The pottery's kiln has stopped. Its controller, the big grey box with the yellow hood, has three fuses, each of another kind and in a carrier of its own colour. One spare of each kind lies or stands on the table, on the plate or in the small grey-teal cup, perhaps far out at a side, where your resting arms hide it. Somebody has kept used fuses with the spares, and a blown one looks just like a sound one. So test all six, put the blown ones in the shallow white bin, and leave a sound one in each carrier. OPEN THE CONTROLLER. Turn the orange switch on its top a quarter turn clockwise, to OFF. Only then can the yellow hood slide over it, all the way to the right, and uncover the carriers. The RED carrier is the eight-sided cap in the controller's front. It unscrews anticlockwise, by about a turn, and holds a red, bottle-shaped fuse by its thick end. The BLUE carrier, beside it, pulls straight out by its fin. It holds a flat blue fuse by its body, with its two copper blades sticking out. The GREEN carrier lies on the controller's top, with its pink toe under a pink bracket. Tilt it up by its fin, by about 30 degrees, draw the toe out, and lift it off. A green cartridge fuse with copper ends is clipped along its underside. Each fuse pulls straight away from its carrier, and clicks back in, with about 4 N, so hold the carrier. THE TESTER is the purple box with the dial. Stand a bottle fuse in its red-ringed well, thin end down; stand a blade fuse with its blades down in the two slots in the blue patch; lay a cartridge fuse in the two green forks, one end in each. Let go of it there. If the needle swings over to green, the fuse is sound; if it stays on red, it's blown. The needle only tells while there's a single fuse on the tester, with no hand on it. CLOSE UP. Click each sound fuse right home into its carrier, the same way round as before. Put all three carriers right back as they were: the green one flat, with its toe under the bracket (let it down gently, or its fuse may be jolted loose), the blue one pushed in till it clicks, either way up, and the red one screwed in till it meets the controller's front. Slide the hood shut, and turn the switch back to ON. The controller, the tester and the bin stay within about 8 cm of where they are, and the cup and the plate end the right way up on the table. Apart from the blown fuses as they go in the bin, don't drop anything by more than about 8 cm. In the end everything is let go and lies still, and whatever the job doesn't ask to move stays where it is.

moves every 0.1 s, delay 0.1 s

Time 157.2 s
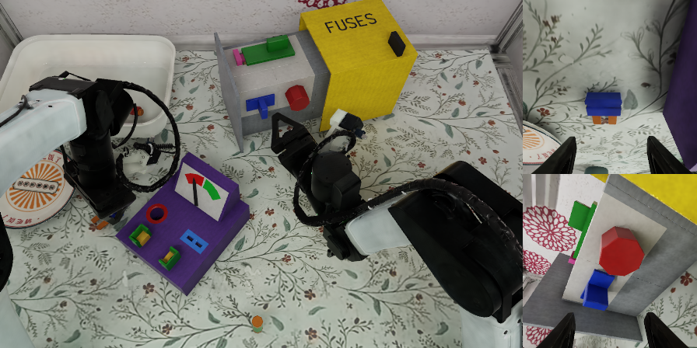C561 R511654359463512592547588507054 L428666323480596482570501429061

R502488496514502459485
R502487498515501459500
R501485501516501460500
R501482503517501460500
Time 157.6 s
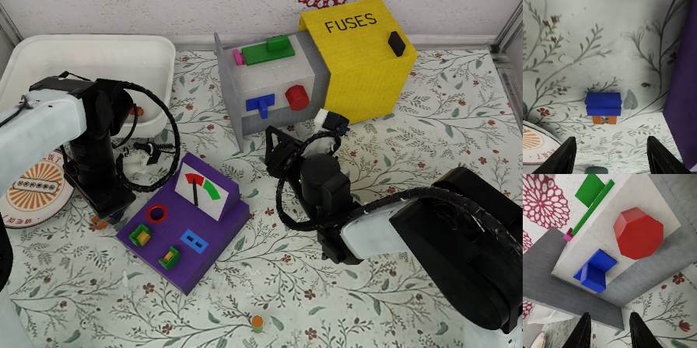C561 R508656357463519591569571513033 L428666323480596482570501429061

R500480504518501461500
R501481505519501461500
R502481506519501461500
R503483507518501462500
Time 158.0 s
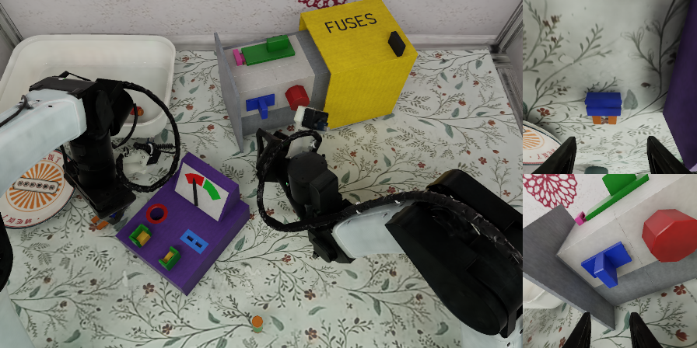C561 R504655357464520591584549522033 L428666323480596482570501429061

R505486507515502468500
R506489508514502468500
R506491508514502467500
R507492508513502472500
